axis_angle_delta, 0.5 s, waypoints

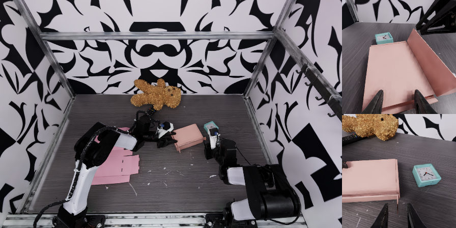R 346 -249 85, 86 25 -45, 29 -96 2, 27. L 389 -85 54, 12 -94 -31, -99 -12 -2, 45. Camera -120 -52 878, 63 -2 -78, -1 -100 1

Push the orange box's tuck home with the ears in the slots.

right position: -2.9 -0.5 -1.3; rotation: -0.11 0.99 0.00 4.4; gripper: 2.8
left position: -0.3 0.5 -1.2; rotation: 0.50 0.85 0.15 3.0; gripper: 4.5
